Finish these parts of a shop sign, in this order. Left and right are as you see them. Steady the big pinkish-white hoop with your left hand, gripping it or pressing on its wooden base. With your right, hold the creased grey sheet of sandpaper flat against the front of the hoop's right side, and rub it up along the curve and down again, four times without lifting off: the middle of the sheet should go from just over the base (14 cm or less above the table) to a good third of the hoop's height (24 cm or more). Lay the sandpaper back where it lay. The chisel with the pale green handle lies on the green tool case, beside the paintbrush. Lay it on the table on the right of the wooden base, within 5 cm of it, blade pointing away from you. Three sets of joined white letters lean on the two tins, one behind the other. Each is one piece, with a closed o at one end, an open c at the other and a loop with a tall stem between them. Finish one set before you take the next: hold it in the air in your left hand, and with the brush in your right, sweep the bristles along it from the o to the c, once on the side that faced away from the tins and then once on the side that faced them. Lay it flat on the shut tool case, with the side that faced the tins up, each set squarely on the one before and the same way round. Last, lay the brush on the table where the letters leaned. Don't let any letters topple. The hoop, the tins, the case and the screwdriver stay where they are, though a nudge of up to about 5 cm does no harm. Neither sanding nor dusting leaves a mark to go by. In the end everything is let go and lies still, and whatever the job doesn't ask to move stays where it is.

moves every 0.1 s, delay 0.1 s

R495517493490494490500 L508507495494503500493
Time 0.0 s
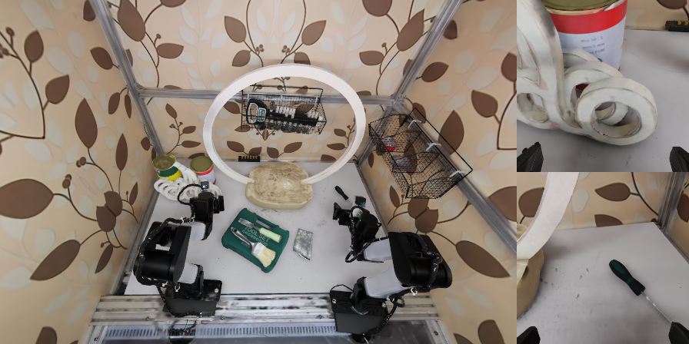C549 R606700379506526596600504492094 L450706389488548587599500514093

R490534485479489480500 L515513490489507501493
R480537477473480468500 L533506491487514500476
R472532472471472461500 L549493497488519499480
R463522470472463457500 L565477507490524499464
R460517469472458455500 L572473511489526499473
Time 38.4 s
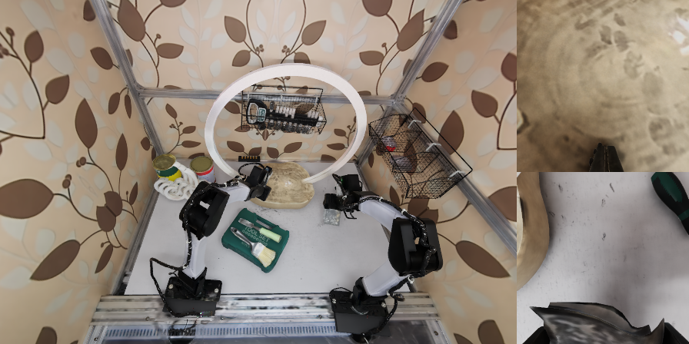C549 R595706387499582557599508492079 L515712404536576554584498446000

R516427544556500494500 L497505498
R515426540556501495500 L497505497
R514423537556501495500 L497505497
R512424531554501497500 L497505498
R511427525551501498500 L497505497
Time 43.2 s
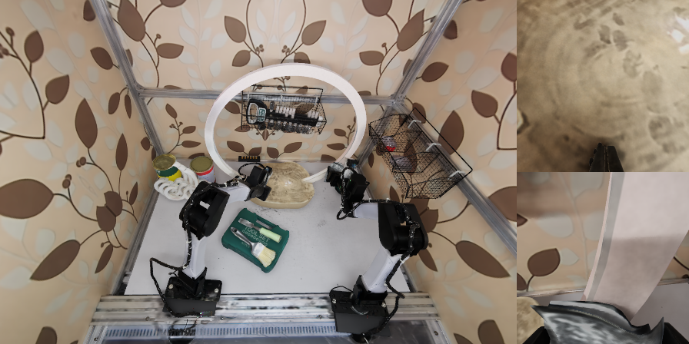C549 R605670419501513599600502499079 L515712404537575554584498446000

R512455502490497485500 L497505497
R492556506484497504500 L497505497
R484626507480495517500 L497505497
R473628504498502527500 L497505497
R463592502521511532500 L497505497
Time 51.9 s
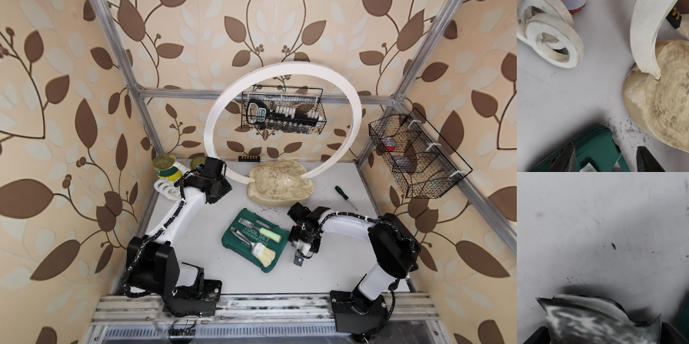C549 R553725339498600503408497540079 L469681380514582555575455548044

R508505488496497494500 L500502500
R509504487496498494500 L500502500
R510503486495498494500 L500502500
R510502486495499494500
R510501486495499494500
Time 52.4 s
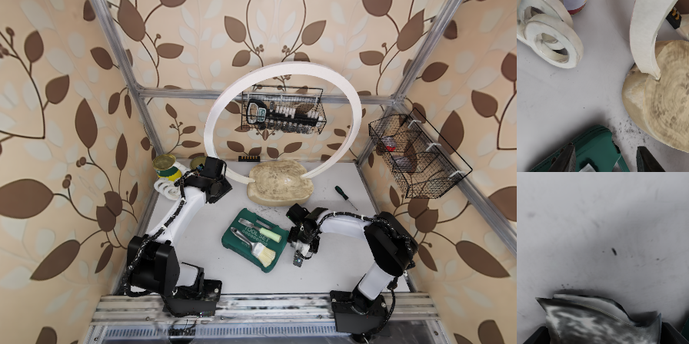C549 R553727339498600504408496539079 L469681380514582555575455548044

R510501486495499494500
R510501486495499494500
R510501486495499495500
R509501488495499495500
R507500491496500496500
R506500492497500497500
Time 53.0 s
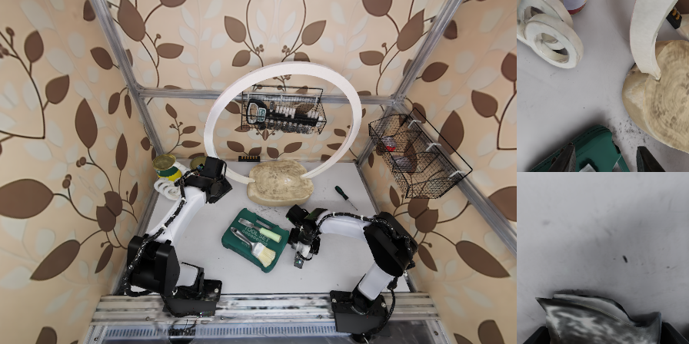C549 R553727338500600503408499538079 L469681381514582555575455548044

R505500493497500497500
R505500494497500498500
R504500495497500498500
R503500496
R503500497
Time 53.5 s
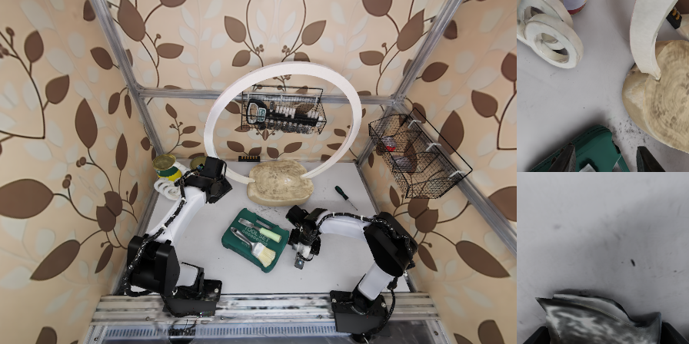C549 R554727337502600501407502538079 L469681381514582555575455548044

R502501498
hold
hold
hold
hold
R501500498499501500514
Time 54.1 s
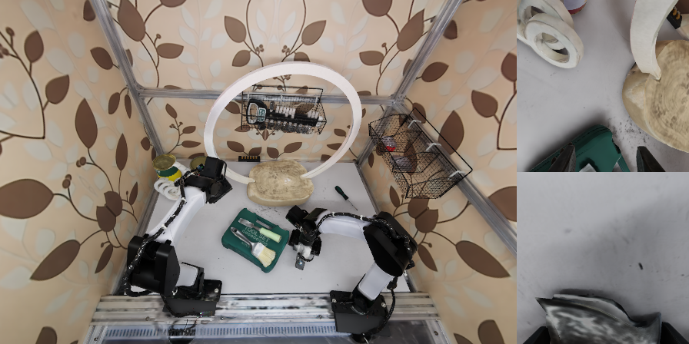C549 R555727336503600500407503538079 L469681380514583555575455549044

R503500495498501499510
R507493491496505497506
R507486491496509497500
R506466493498519497500
R501449500501528498500
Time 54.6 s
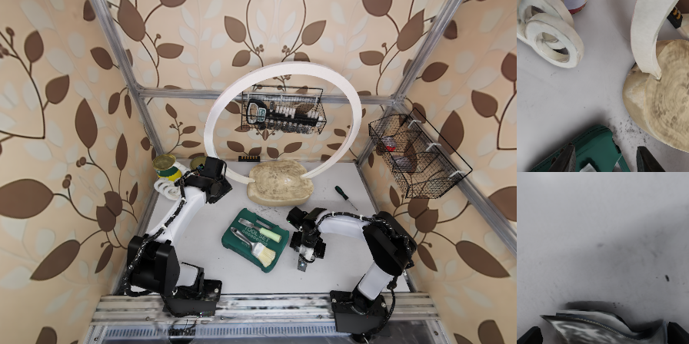C549 R560725331512599490411515542090 L469681380514583555575456549044

R487434515508540503500
R478429525513549505500
R468443527513557505495
R462458527511562504495
R453477524509565503490
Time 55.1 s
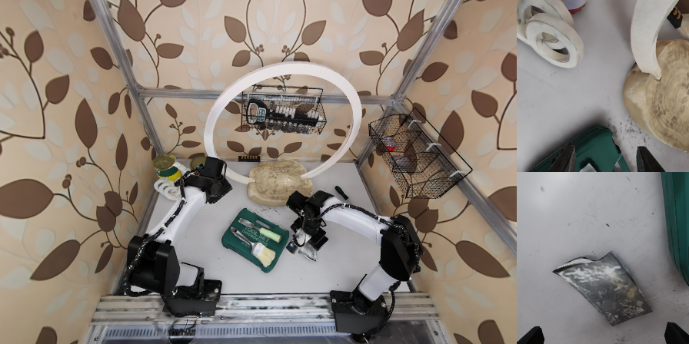C549 R552702338507600496447508584085 L469681380514583555575456549044

R446491522507566503490
R442497520508566503490
R440498521509564504490
R441497520509556506490
R443498518509548507490
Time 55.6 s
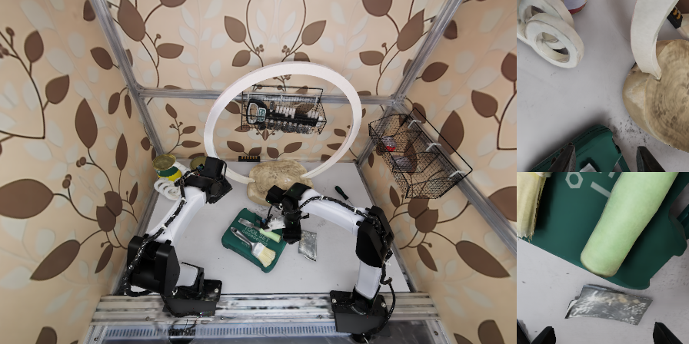C549 R534703343510599495516503599067 L469681380514583555575456549044

R453498515508536508490
R461497513508525508490
R472495512507516508490
R478493512507509508490
R481493512507505508494
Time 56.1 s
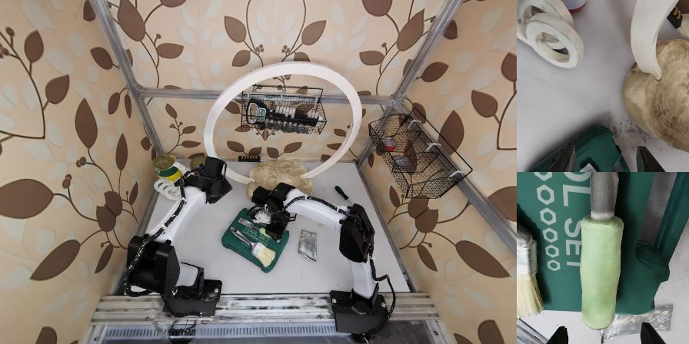C549 R526704344510599495544500590050 L469681380514583555575455549044

R481493512506503508500
R481493512507502509500
R481493513507501509500
R482495511506501508500
R484495510505500507500
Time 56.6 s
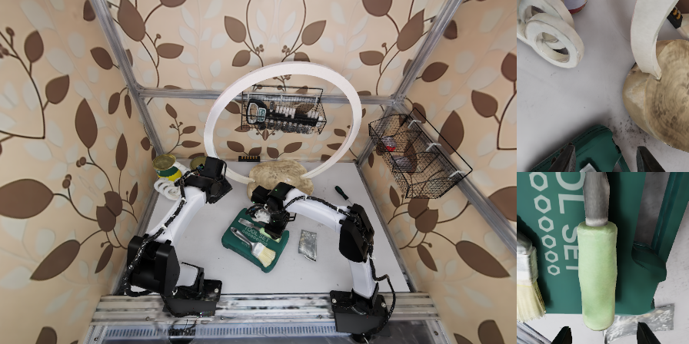C549 R525704345508600497547499588047 L469681380514583555575455549044

R488495508504500506500
R493497505503500504500
R497499502
hold
R502499499
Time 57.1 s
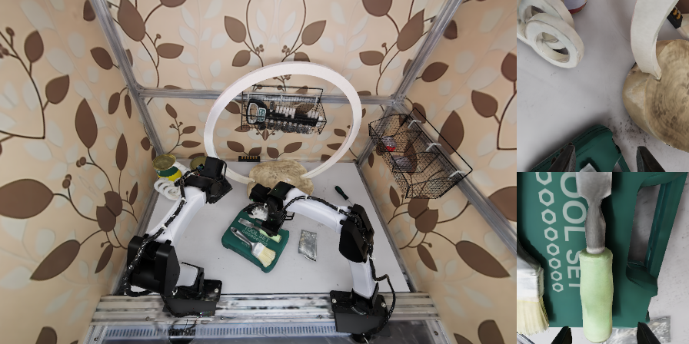C549 R520703348502600501547498588047 L469681380514583555575455549044

R503499498
R503499498
R503499498
R502498499
R502498499
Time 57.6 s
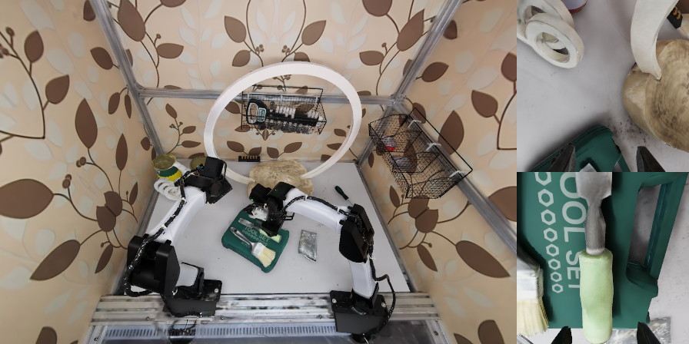C549 R521703348502600501547498588047 L469681380514583555575455549044

R501498499
hold
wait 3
R497504501501501501500
R493508503503501503500
R493516501502501503500
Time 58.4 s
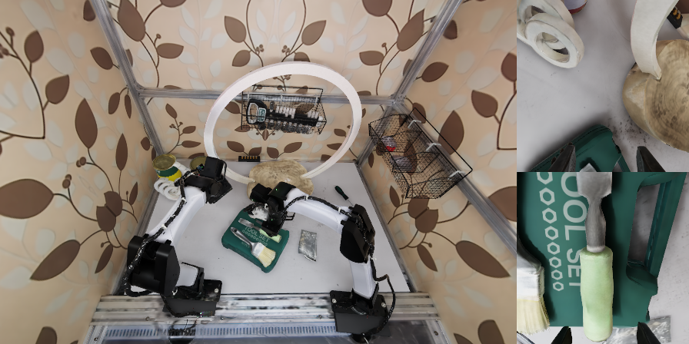C549 R521703347502600501547498588047 L469681380514583555575455549044

R493521500502501503500
R495523500502501502500
R496522501501501501500
R496516502
R496512504
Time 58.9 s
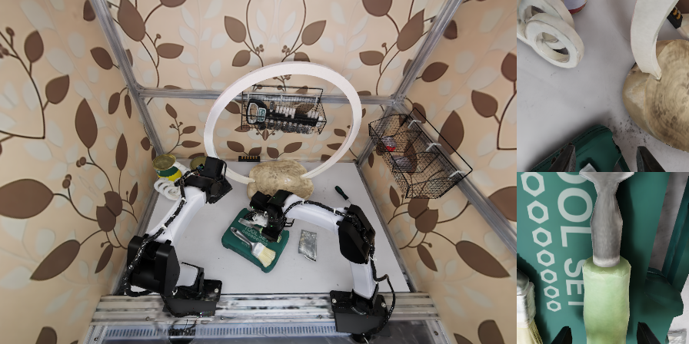C549 R521711345503600500548498588047 L469681380514583555575455549044

R497510503
R497506503
R496503504501500501460
R497502503501500500460
R497502503500500500472
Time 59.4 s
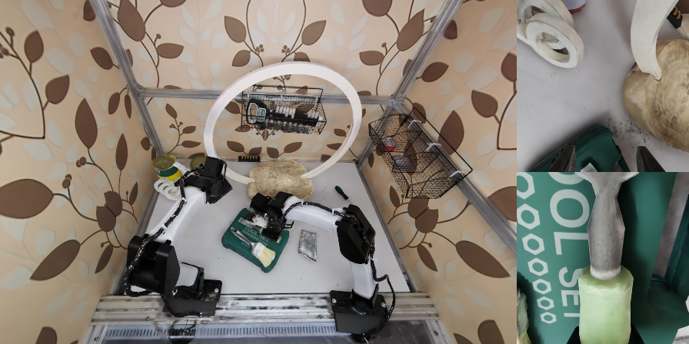C549 R521713345502600501548498588028 L469681380514583555575455549044

R497502503500500501472
R497502503500500501472
R497502502
R497502503
R497502503
R497502502
R497502502
R497502502
R497502502
R498502502
R498502501
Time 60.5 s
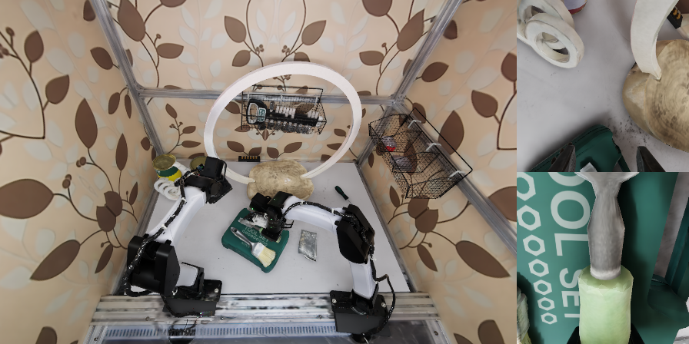C549 R521713345502600500548499588028 L469681380514583555575455549044

R499502501
R499502501
R499502501
R499502501
R499502501
R499502501
R499502501
hold
R499501501
R502497498499500498490
R506493495498501497490
R508484500499503498490
R509476505500506499490
R522470517501514500490
R538468525500521499490
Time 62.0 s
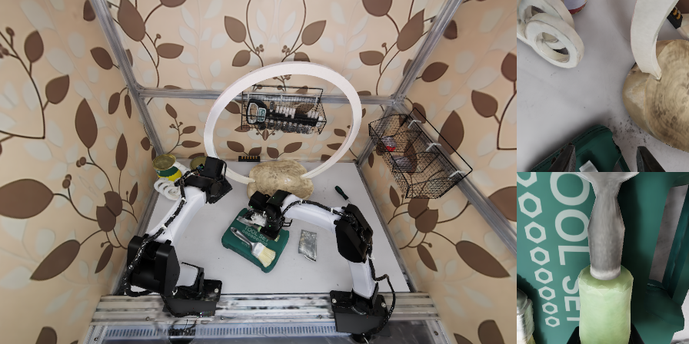C549 R519711348499600501551499586028 L469681380514583555575455549044

R562473533499530497490
R574473535499535496490
R580471531499537497490
R582470524499537497490
R584472515499537497490
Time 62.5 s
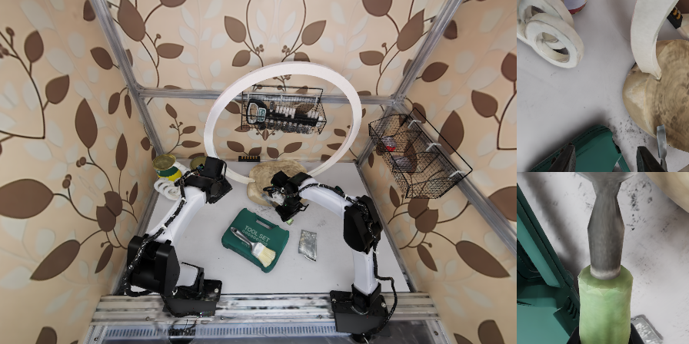C549 R543708369499600501583500555028 L469681380514583555575455549044

R585474509498536497490
R584478506499535498490
R581479507502534499490
R570492505503529499490
R558503505504523499490
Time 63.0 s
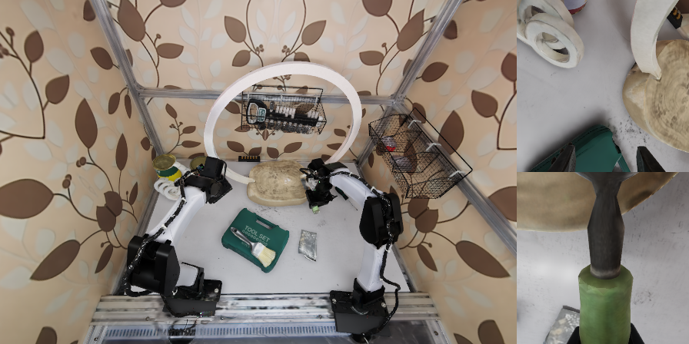C549 R577707381499600502600501510028 L469681380514583555575455549044

R538521501500514498490
R523534497496507497490
R513535503494503497490
R511535507493502497490
R510520515496501497490
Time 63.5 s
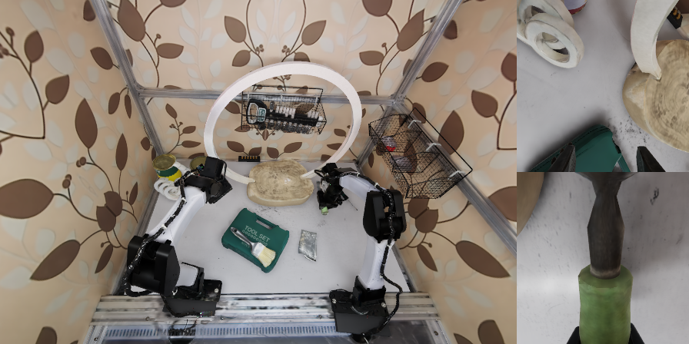C549 R586720384500600500600500498028 L469681380514583555575455549044

R509505524
R508495522502501498490
R508498514
R507499499499500497490
R507500498499500497490
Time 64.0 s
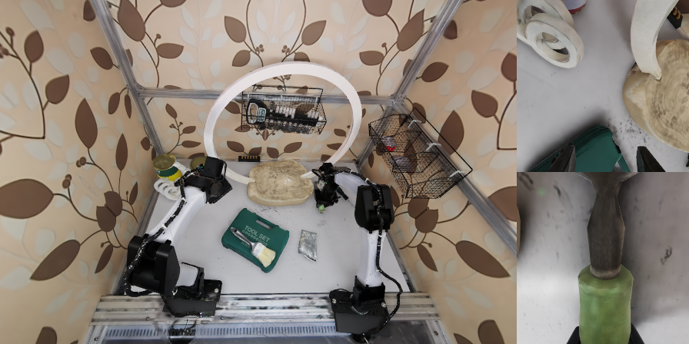C549 R587727392499600498600501496028 L469681380514583555575455549044

R507500498499500497490
R507500498499500497490
R507500498499500497490
R507500498499500497490
R507500498499500497490
R506499498499500497490
R506500498499500497490
R506500498499500497490
R506500498
R506500498
R506500498
R505500498
R505500499
R505500499
R505500500
R505500500
R505500500
R504500500
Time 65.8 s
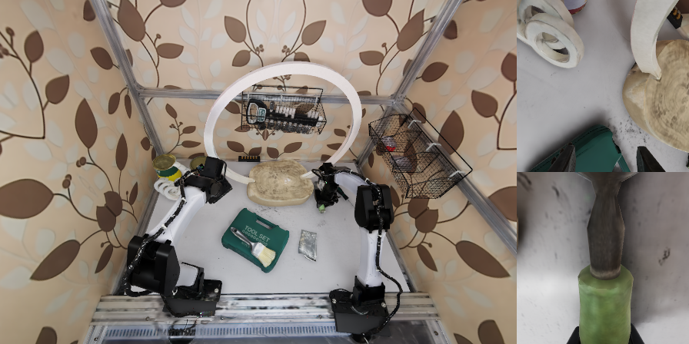C549 R587727392500600498600499497028 L469681380514583555575455549044

R502500499
hold
hold
R501500498499500500524 L500501499
R501500497499500500524
R500495492498500500521 L500503496498500499500
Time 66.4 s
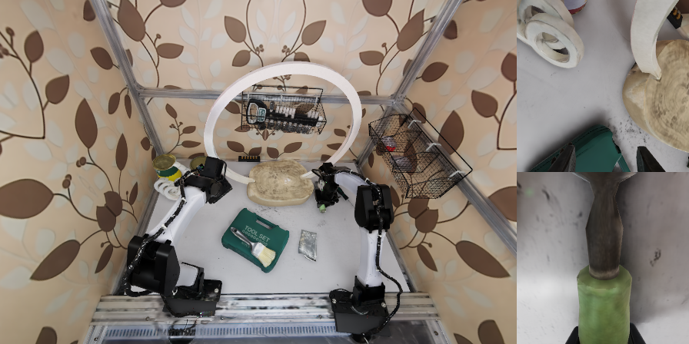C549 R591727393505600499600495495051 L469681380514583555575455549044

R489488485496499504500 L500505492495499497500
R481474474495499506500 L493505491490495494500
R478460465495500506500 L486504491485491490500
R471443455496499506500 L469497501481483486509
R463431453499499507500 L458492508478477482509
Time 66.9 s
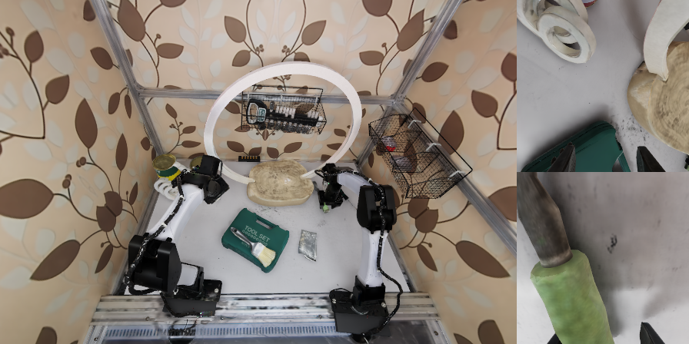C549 R594722388509600496599491493051 L464681380515587548566456560048

R445435460501493508500 L449490518476472480512
R430445465501488509500 L447492521475469478508
R416465475499482509500 L452500527476470479507
R408475483499479509500 L458506530477471481500
R402480488500478509500 L470511530480477484500
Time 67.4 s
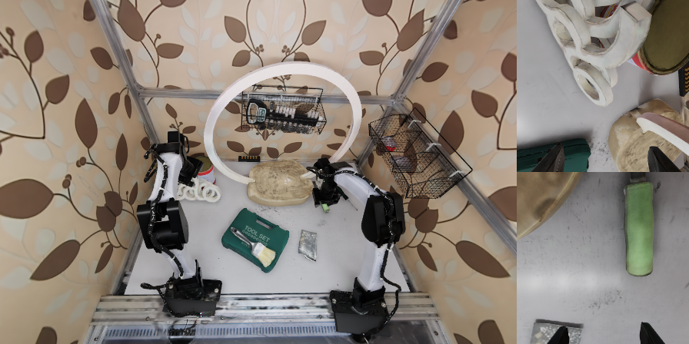C549 R577706381509600504599491507051 L439676395516592536528461588062

R401488485499477509500 L478513530483481487500
R402495476497477508500 L489512518487487490500
R404496470496477508500 L495510509490491492500
R405494464496477508500 L501507496492494494500
R407493459497477508500 L503504493494497495500
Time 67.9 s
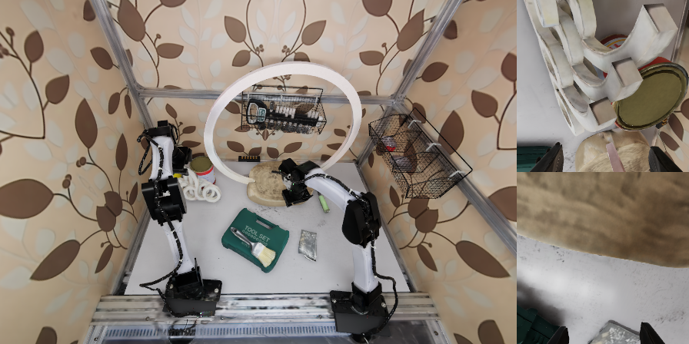C549 R540703380504599513592491539051 L429680409519594529505470595062

R410493451496477507500 L504505492495498496500
R413494446496477507500 L504504493496499497500
R416495440495477507500 L503504494496499497500
R420496435494477507500 L503504494496499497500
R428496433494478506500 L503504495497499498500
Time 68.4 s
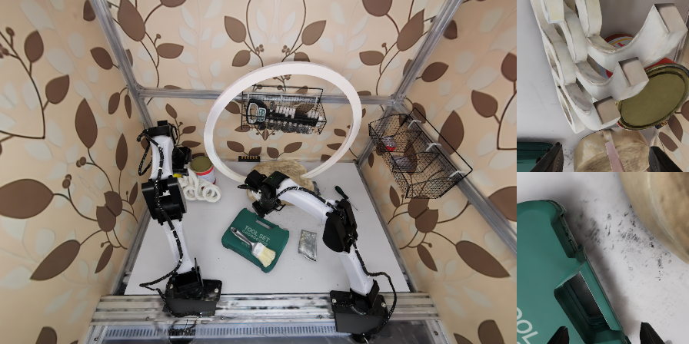C549 R511704368498598517579491560051 L429680408520594527503471596062

R434496433494480506500 L502504497497500498500
R451496442493484505500 L501503499
R464495452493488505500 L500503499
R479495464492492504500
R487494471492494503500
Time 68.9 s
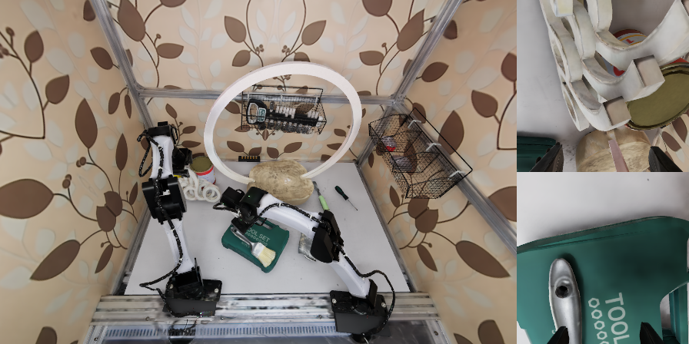C549 R492705353492598518567492574051 L430681407522594524502475597062

R489493473492495503500
R489494472492495503500
R489494472492495504500
R489495472491495504500
R489495474492496504500
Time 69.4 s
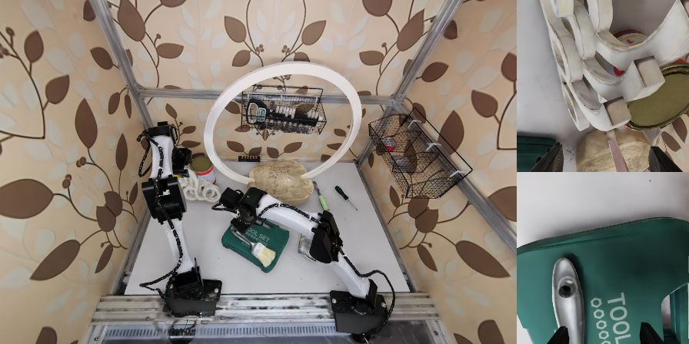C549 R491704352492598518566491575051 L430681407522594524502475597062

R491494478493497504500
R494494486494498504500
R497494493496499503500
R498494499498500503500
R499494501
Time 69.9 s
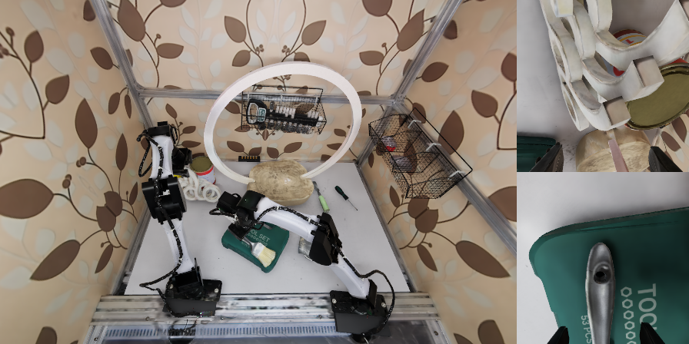C549 R489704346490599511563498578051 L430681407522594524502475597062

R500495502
R501496503
R501496504
R501496503
R500496502
R500497501
hold
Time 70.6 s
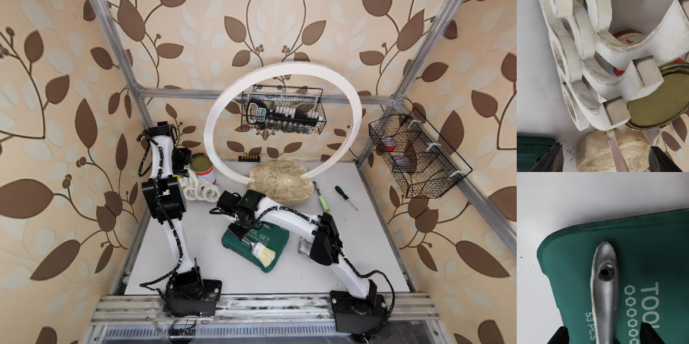C549 R489703346489599511563499578051 L430681407522594524502474597062

hold
R500502501
R501503500
R501503500
R501503499
R501502499
hold
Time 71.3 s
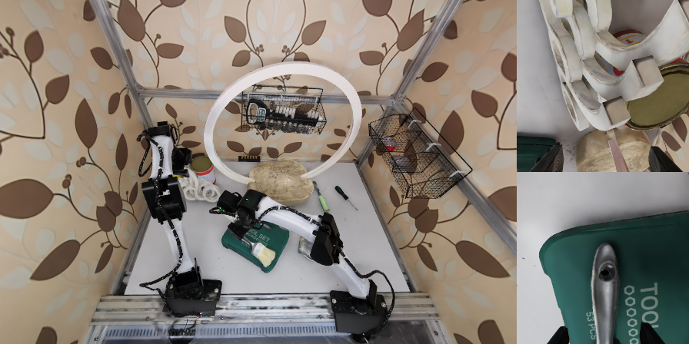C549 R489703346488599511563499578051 L430681407522594524502474597062

hold
hold
R496503503501500502500 L500501502502500501500
R491506505502500504500 L500502505504500501500
R493514504502501503500 L500508505505500501500
R496519503 L502512505505500501500
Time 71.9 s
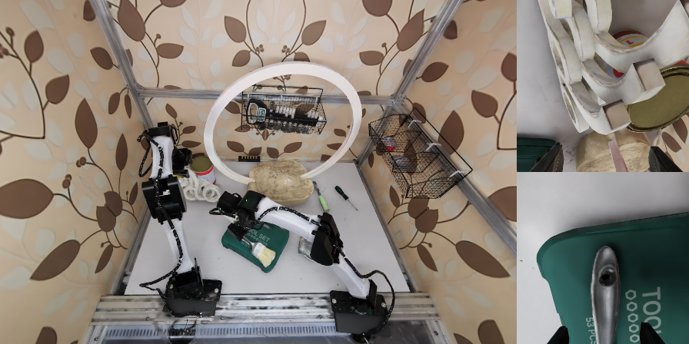C549 R488706346487599511563499578051 L429683408522594524502475597062

R499521501501501501500 L503514505504499501500
R500519501501500501500 L505513507504499501500
R498512502501500501500 L506512507504500500500
R498507502 L507510505503500500500
R497501502 L506504500
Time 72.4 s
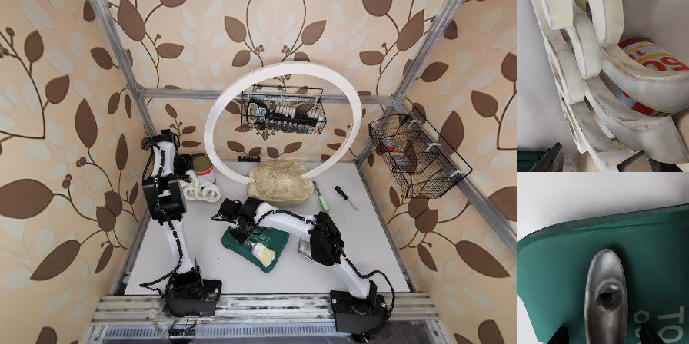C549 R489714346489599510563499578051 L429692408522594524502475597062

R499501502 L506499496
R499501502500501500460 L505495488501500501500
R499501501500501500460 L502492481499500502500
R499501501500500500467 L499491476498499503493
R499501501500500500476 L498491472496499505493
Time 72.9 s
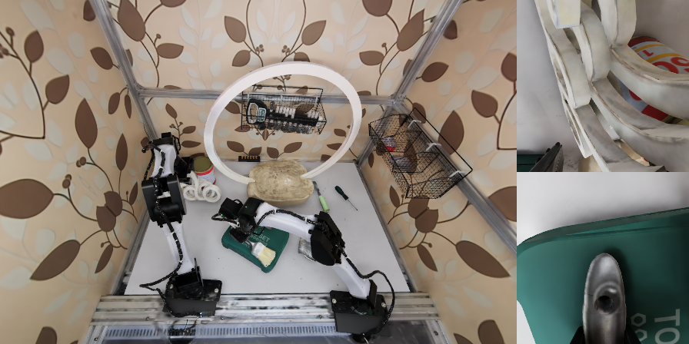C549 R489714346489599511563499577024 L430693406523594524502474597061

R499501501500500500476 L496492469494498507489
R499501501500500500476 L493493469493497510492
L491495470492497512489
L491495472491496514492
L492497476491497513491
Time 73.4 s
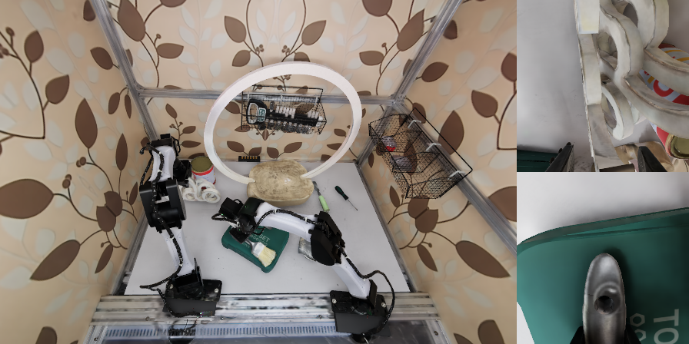C549 R489714346489599511564499577024 L428690397514597519503480598044

L494499479491497513494
L499499484493498509495
L501498489496499506500
R500502499 L501497492498499504500
R500503499 L501497493498498503500
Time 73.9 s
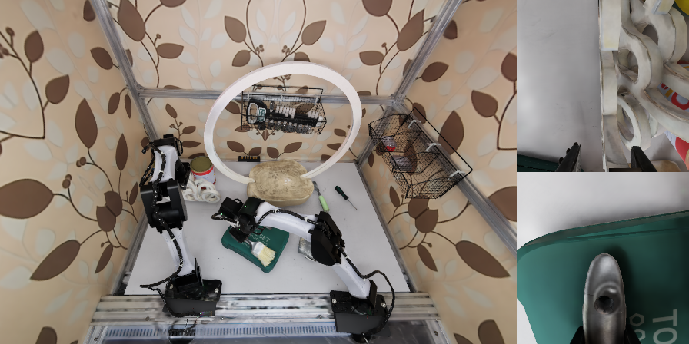C549 R489713346488599511564499577024 L426690393504599512503488599036

R500503500 L502497493499498502500
R501503500 L503497493
R501503500 L503497494
R501503499 L503497494
R501503499 L502498496
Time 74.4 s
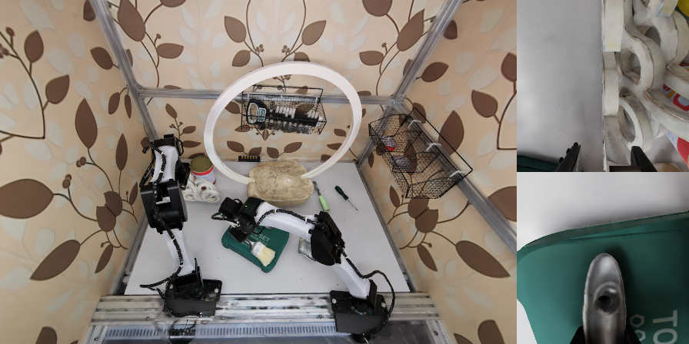C549 R489714347488599511564499577024 L426690393502599512502488599036

R501502499 L501500497
L500501498
hold
hold
hold
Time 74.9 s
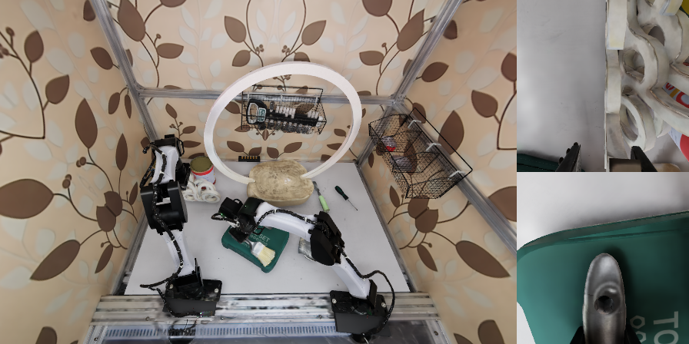C549 R489714347488599511564499577024 L426690392502599511502489599036

hold
L500500500500501500464
L500500500500501500464
L500500500500501500484
L500500500500501500483
L500500500500500500483
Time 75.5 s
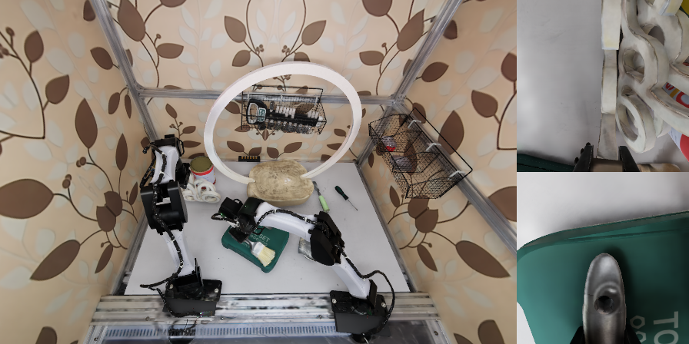C549 R489714347488599511564499577024 L426690392502599511502489599017

R504496497498502499490
R506491495497503498490
R512479498495509502490
R516467503493515506490
R533461512491524510490 L501500497498501500490
R553455518490531512490 L502499494
R567458522490537515490 L504492490499501497490
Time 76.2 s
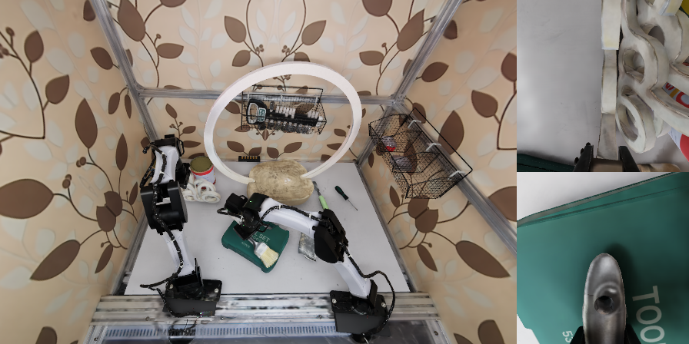C549 R497712348489599504575506566024 L426690392502599511502489599017

R567464524492539518490 L507485486500501495490
R564473522493540520490 L514472482505502491490
R560479521495540521490 L520461481512502487490
R557483521497540523490 L529455475518505485490
R555483520500539524490 L534453471522507484490
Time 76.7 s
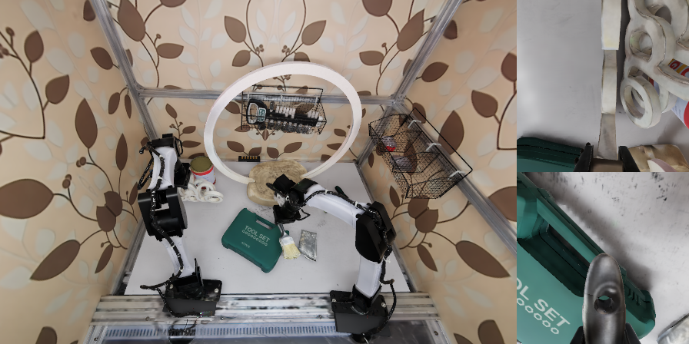C549 R532705358476597500596523516024 L431682385508598515503484599017

R554485520503539524490 L543458469525513487490
R554487519504538523490 L549463472527518489490
R550491517506535522490 L552471476528524493490
R548495515506533520490 L555475481528528496490
R540498512507528517490 L553479486528530498490
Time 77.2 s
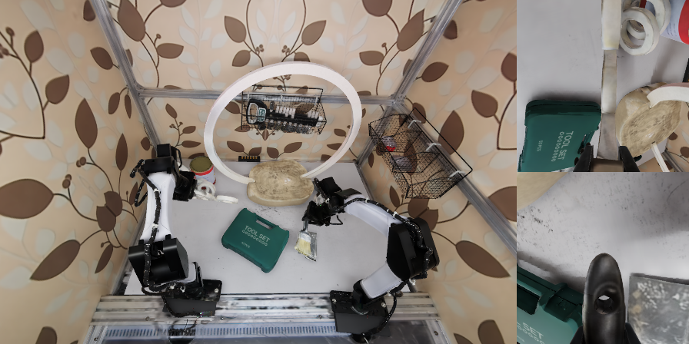C549 R564709362459590516581543460024 L450668365525589539519456588017

R534499510507524515490 L551481488529531499490
R525498508507519513490 L548483490529531499490
R521498506506516511490 L548484491529531499490
R513495506506511508490 L547483492530531498490
R507493506506507506490 L547482493531531497490
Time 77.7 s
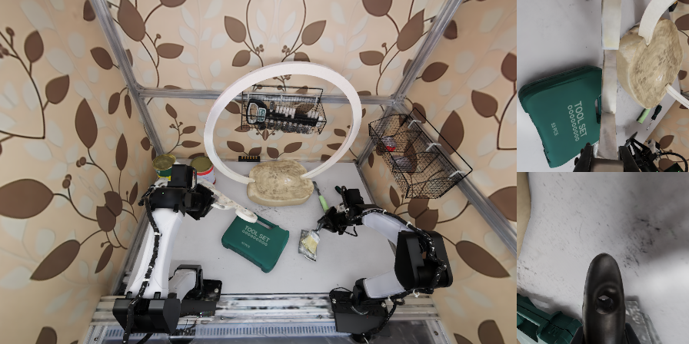C549 R579715361456586527560550438024 L468666353541577549549436560017

R500489507506503504490 L546481493531531496490
R498487507506501504490 L546479493532531495490
R496487507506500503490 L546478493532531493490
R496487506506500503490 L546477492533531492490
R496488506506500502490 L546475491534531490490
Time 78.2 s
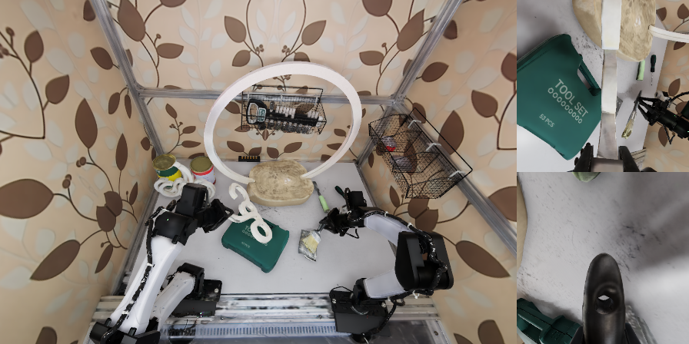C549 R579715361456585529558552437024 L482667345559564548563426523017

R497488506506500502490 L547472489535531489490
R497490505505500502490 L546472488535531488490
R498494503503500502490 L545471486534530487490
R499498501 L541474486531527487490
L537476485528524487490
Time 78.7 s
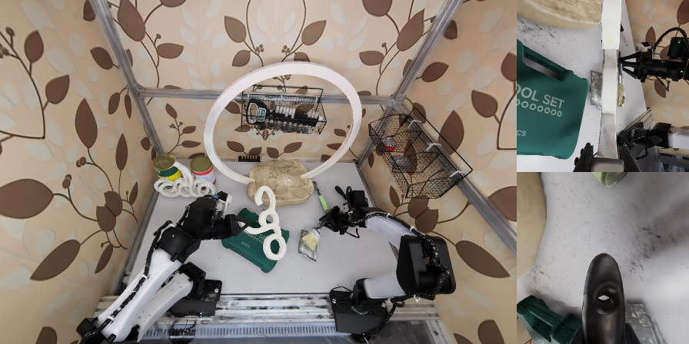C549 R579712363454582533557556440024 L498669335580547536557422474017

L529477489523519488490
L523476493519514488490
L517473500515509489490
L513472502513506490490
L511472503511505490490
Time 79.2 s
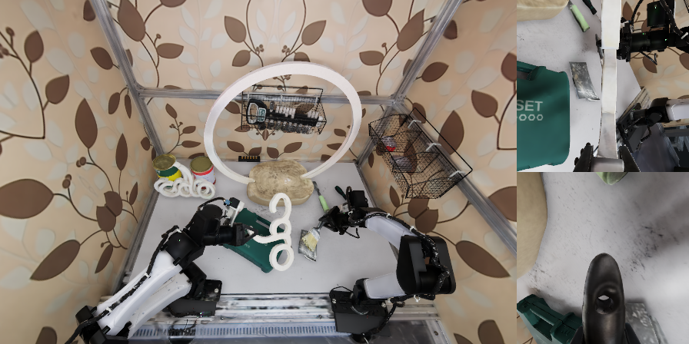C549 R578712362453582533557557440024 L503671331586541529550425458017

L510473503510504491490
L510474503510504491490
L510475503510504491490
L509476503509504492490
L507480503507503493490
